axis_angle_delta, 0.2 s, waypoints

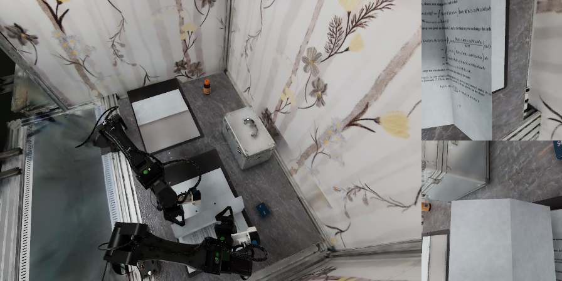R 362 -359 156, 60 63 -49, -3 -60 -80, 95. L 185 -295 146, 14 -68 -72, -2 -73 68, 0. Camera 229 -466 1012, 20 46 -86, 92 -40 0

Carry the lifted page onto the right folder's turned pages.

right position: 0.0 0.0 0.0; gripper: 9.5
left position: 0.0 3.4 0.4; rotation: 1.00 0.00 -0.08 5.0; gripper: 0.0
